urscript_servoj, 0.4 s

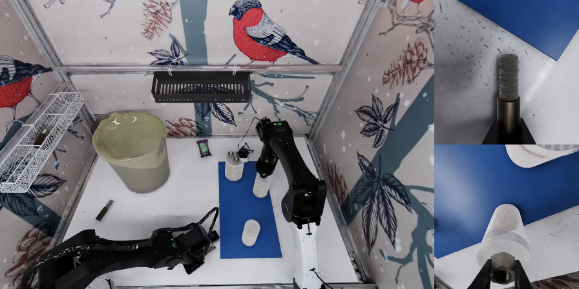R joints 11 133 136 -94 0 -54, 429 -224 147, -2 0 -100, 90 -45 -2, 26. L joints -61 91 41 -20 -1 -2, 152 36 14, 18 -28 -94, -85 -52 -1, 21. Camera -83 -33 894, 67 0 -75, 0 -100 0
servoj([0.1996, 2.3246, 2.3771, -1.6489, 0.0079, -0.9338]) # right
rq_move(186) # right
servoj([-1.0651, 1.5915, 0.7092, -0.3554, -0.0101, -0.0402]) # left
rq_move(198) # left

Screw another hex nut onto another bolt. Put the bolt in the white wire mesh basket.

servoj([0.2297, 2.1063, 2.1785, -1.5040, -0.0044, -0.9638]) # right
rq_move(255) # right
servoj([-1.0062, 1.3912, 0.6783, -0.4000, 0.0385, 0.0725]) # left
rq_move(255) # left
